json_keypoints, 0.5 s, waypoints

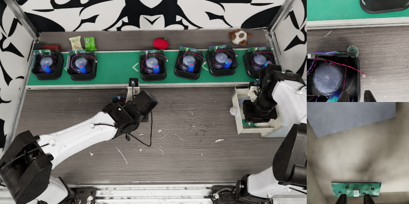R 258 -361 84, -10 1 -100, -8 -100 0, 17. L 312 61 100, 58 0 -81, -3 -100 -3, 16. Camera -17 -20 881, 41 2 -91, -1 -100 -2
{"right": {"points": [270.3, -361.7, 203.5, 259.8, -342.4, 84.1, 257.0, -378.9, 84.0]}, "left": {"points": [242.1, 61.1, 197.9, 311.3, 43.2, 99.9, 312.6, 79.5, 100.8]}}

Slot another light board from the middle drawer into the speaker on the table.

{"right": {"points": [269.9, -361.9, 201.3, 259.5, -342.4, 82.0, 256.8, -379.1, 81.9]}, "left": {"points": [241.4, 60.3, 199.2, 308.5, 40.7, 100.0, 310.1, 77.8, 100.7]}}
